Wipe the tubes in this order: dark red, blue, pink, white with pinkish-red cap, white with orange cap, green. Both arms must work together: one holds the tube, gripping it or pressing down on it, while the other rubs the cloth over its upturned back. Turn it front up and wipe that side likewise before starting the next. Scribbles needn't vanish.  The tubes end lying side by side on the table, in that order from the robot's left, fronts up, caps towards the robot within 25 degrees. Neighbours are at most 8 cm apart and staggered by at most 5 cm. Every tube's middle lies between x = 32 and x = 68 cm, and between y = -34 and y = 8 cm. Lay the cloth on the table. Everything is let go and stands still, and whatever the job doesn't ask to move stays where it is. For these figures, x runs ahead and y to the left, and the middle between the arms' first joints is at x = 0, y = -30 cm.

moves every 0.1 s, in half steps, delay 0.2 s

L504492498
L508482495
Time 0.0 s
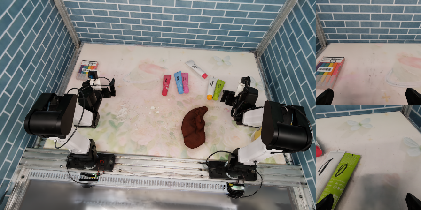C560 R600693382515549586598505480093 L436676392509517598600498491093

L538460479494500501500
L567442466490500501500
L600436447482500502500
L609456436468494505500
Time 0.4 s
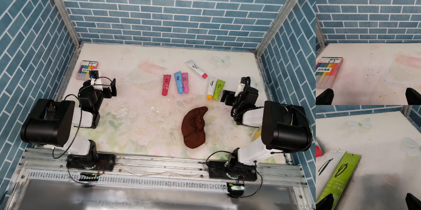C560 R600693382515549586598505480093 L443670389513516598599499487093

L610494426457488508500
L604520423451482512500
L594538422451476516500
L590538424457474518500
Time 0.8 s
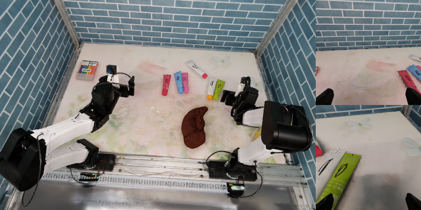C560 R600693382515549586598505480093 L469657378523524594597496478093

L590530424463474517500
L590522424469476515500
L592514426473476510500
L594512426475478510500
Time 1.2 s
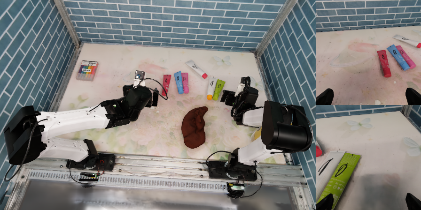C560 R600693382515549586598505480093 L493661364519545587598499479093

L596514426475480510500
L596514424475484512500
L596522424475484512500
L598532423475486514500
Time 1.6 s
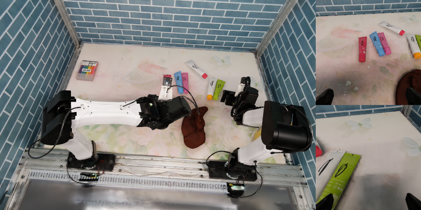C560 R600693382515549586598505480093 L517662352516557581598497482093

L594544426473490516500
L588554426473492518500
L559548441477494518500
L538540453481494516500
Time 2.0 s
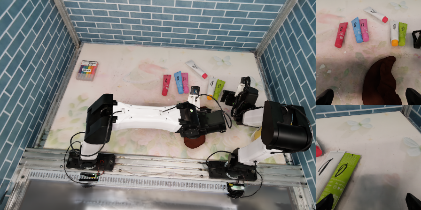C560 R600693382515549586598505480093 L540666340514566574599496484093

L502528474487494517500
L485516487493494515500
L476512496497496514500
L478510498499498512500
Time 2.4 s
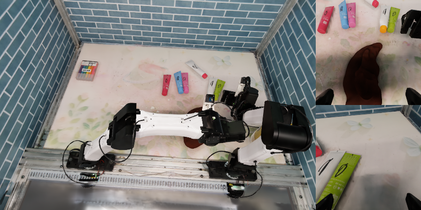C560 R600693382515549586598505480093 L547669334512572569599496486093

L484508501499498510500
L484508501501498510500
L488508501501498508500
L492506501
